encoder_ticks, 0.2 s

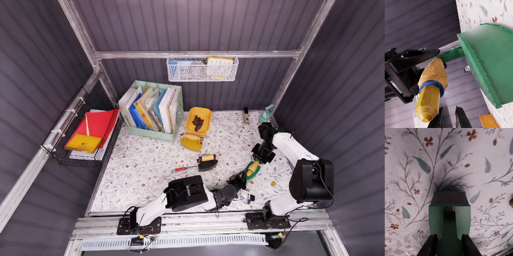R joints -2 90 67 -67 1 43, 272 -315 102, -1 -1 -100, -70 -71 1, 24. L joints -78 136 65 70 -35 112, 211 -222 90, 74 -68 -3, 23 29 -93, 13. Camera -118 57 883, 63 -2 -78, -4 -100 0
2029,3076,2812,1289,2058,2535,24,1165,3599,2790,2844,1649,3324,13

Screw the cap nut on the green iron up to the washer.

2026,3078,2814,1298,2052,2544,14,1161,3597,2793,2858,1673,3319,12
